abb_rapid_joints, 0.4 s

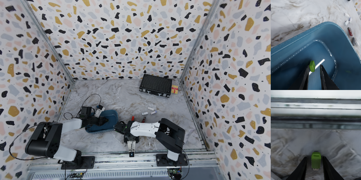R joints 64 102 59 -49 0 -116, 127 -45 15, 0 -4 -100, 0 100 -4, 33. L joints -8 89 30 -1 37 2, 282 161 31, 33 -66 -68, -46 -74 50, 27. Camera -102 -52 880, 63 -3 -78, -3 -100 1
T_ROB_R: MoveAbsJ [64.4,102.1,59.1,-48.8,0.2,-115.8], vmax, fine, tool0;
T_ROB_R: g_MoveTo 32.6;
T_ROB_L: MoveAbsJ [-7.6,88.6,29.8,-0.9,37.3,2.4], vmax, fine, tool0;
T_ROB_L: g_MoveTo 26.7;

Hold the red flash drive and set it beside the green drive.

T_ROB_R: MoveAbsJ [63.4,97.9,66.6,-61.0,-0.2,-106.4], vmax, fine, tool0;
T_ROB_R: g_MoveTo 33.9;
T_ROB_L: MoveAbsJ [-7.7,78.8,37.4,-20.8,38.0,0.3], vmax, fine, tool0;
T_ROB_L: g_MoveTo 27.2;
